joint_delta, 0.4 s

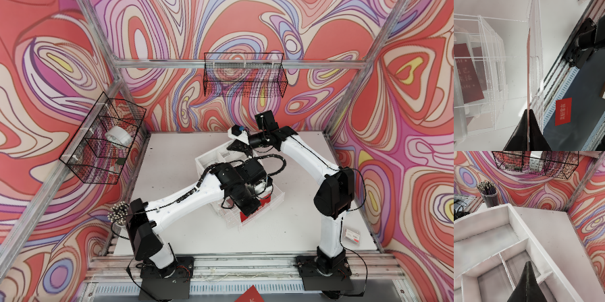R joints 29 116 111 -39 -49 -45, 390 58 269, 4 90 -44, 99 2 12, 0. L joints -59 92 90 -69 13 -5, 153 -17 208, -3 -38 -92, -82 -52 24, 1. Camera -123 75 879, 63 -1 -77, -1 -100 0

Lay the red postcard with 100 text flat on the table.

R498515486475516496500 L496484579429444494499
